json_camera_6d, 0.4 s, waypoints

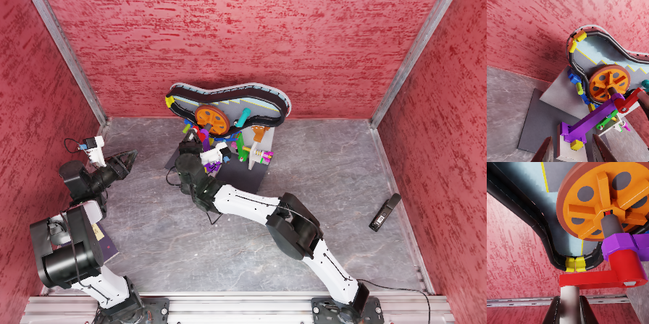R -158 -82 917, -9 -82 56, -6 57 82, 16. L -351 -25 929, 53 -63 57, 69 -7 -72, 35. Camera 962, 3 -57 -82
{"right": {"position": [-0.158, -0.082, 0.917], "rotation": [0.994, -0.035, 0.101, -0.063, 0.568, 0.821], "gripper": 0.016}, "left": {"position": [-0.351, -0.025, 0.929], "rotation": [-0.492, -0.771, -0.405, 0.694, -0.066, -0.717], "gripper": 0.035}}

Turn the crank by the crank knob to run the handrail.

{"right": {"position": [-0.138, -0.086, 0.913], "rotation": [0.995, -0.008, 0.103, -0.081, 0.553, 0.829], "gripper": 0.012}, "left": {"position": [-0.351, -0.025, 0.929], "rotation": [-0.490, -0.771, -0.406, 0.695, -0.064, -0.717], "gripper": 0.034}}
